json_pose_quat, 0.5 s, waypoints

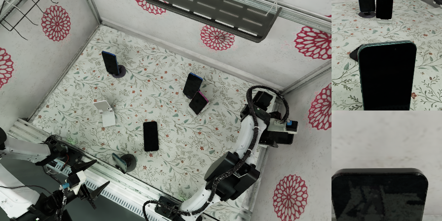R 467 -539 145, 1 -90 -44, -100 -2 1, 93. L 27 44 169, 84 -45 -31, -45 -89 6, 92. Camera 161 -170 853, 27 13 -95, 43 -90 0
{"right": {"position": [0.467, -0.539, 0.145], "rotation": [0.374, 0.608, -0.593, 0.373], "gripper": 0.093}, "left": {"position": [0.027, 0.044, 0.169], "rotation": [0.163, 0.790, -0.171, 0.565], "gripper": 0.092}}

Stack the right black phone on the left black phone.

{"right": {"position": [0.473, -0.556, 0.137], "rotation": [0.364, 0.613, -0.592, 0.376]}, "left": {"rotation": [0.163, 0.791, -0.170, 0.565], "gripper": 0.093}}
